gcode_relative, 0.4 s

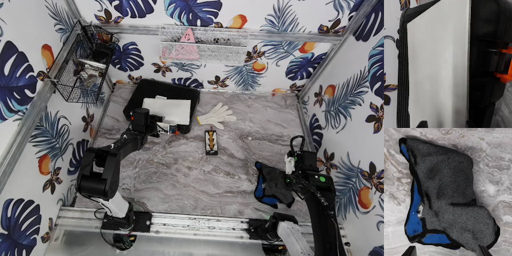R 172 -327 137, 30 -5 -95, -13 -99 1, 51. L 446 204 115, 73 -36 -58, -62 -1 -78, 34. Camera -90 38 944, 52 2 -85, 6 -100 1

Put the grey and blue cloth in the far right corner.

T1 G91 G1 X0.0 Y0.0 Z0.0 A0.0 B0.0 C0.0 S52.4
T2 G91 G1 X-30.2 Y5.8 Z23.3 A-5.8 B1.2 C5.7 S47.3
